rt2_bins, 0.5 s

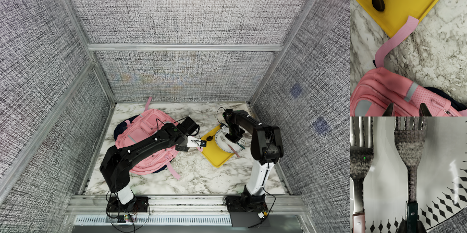R 344 -329 62, -8 -36 -93, 55 -79 26, 10. L 269 3 173, 34 -26 -90, -91 16 -39, 26. Camera -127 65 886, 64 0 -77, 0 -100 0

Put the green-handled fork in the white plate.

0 127 127 123 128 128 128 255 125 187 135 128 127 128 184
